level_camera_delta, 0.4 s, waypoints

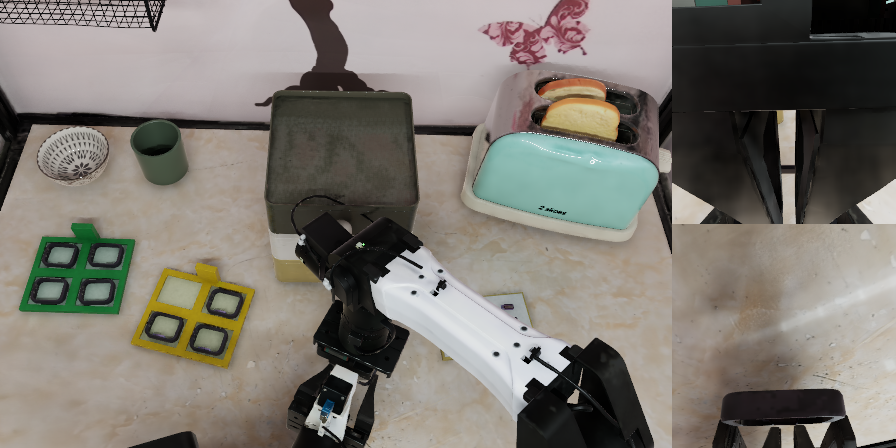R 37 775 268, -7 98 -16, 90 -1 -43, 9. L 35 783 264, 42 12 90, 91 2 -42, 49. Camera 867, 1 84 54, 100 -2 0

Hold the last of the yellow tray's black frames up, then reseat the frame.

R498501503500499500491 L500500500500500500485
